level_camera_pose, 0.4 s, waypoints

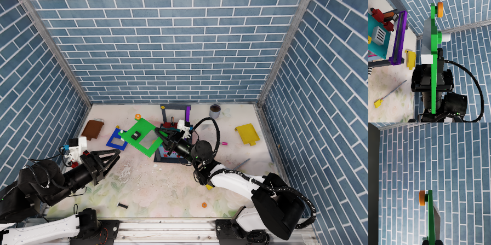R -106 537 392, -83 -29 48, -33 94 0, 6. L -224 496 269, 65 23 72, 33 -94 0, 32. Camera 875, -1 78 63, 100 2 0
R473634348417471548467594500006 L444624317565523572533406500032

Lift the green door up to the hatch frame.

R473634348417471548467594500000 L454627329565521572532405500032
